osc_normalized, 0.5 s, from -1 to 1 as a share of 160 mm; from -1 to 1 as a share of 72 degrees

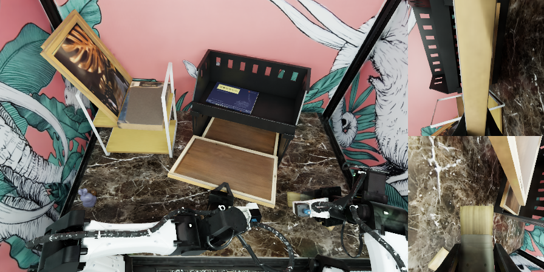R 187 -265 199, 52 37 -78, 82 4 57, 37. L 213 -12 224, 91 -27 -32, -31 10 -95, 14. Camera -120 52 880, 63 0 -77, 1 -100 0

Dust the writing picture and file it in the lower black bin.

[0.000, 0.000, 0.000, 0.000, 0.000, 0.000, 1.00, 0.004, -0.001, 0.005, 0.000, 0.000, 0.000, 1.00]
